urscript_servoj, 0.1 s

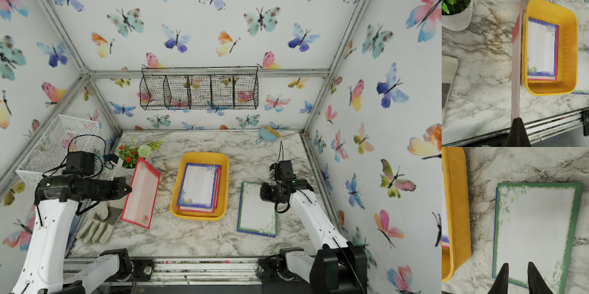R joints 5 68 48 -48 -13 14, 253 -244 128, 35 26 -90, -7 -95 -30, 24. L joints 6 61 74 -79 23 0, 209 263 270, 42 -33 -85, -6 -94 34, 1. Camera -120 -65 901, 63 0 -77, -1 -100 -1
servoj([0.0927, 1.1901, 0.8377, -0.8403, -0.2185, 0.2449]) # right
rq_move(191) # right
servoj([0.1079, 1.0669, 1.2998, -1.3871, 0.3935, 0.0044]) # left
rq_move(254) # left

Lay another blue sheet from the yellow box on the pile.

servoj([0.2805, 1.3036, 0.9350, -0.7814, -0.0367, 0.4273]) # right
rq_move(190) # right
rq_move(255) # left
